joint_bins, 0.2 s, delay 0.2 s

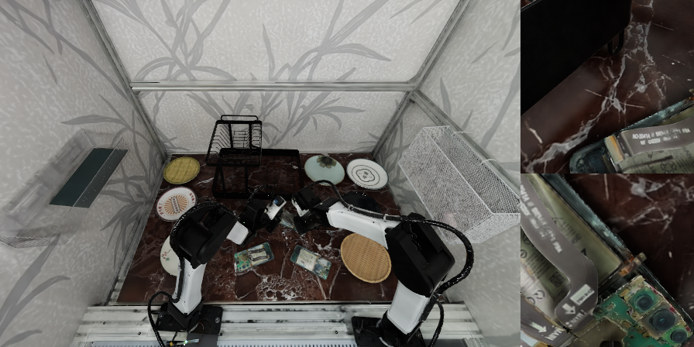R joints 37 111 70 -33 4 11, 333 -71 24, 27 11 -96, 42 -91 1, 0. L joints -31 117 44 43 15 9, 382 24 19, 58 -65 -49, -75 -66 0, 0. Camera -42 80 795, 64 4 -77, 6 -100 0

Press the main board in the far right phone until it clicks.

128 135 125 119 126 128 0 128 128 128 128 128 128 0
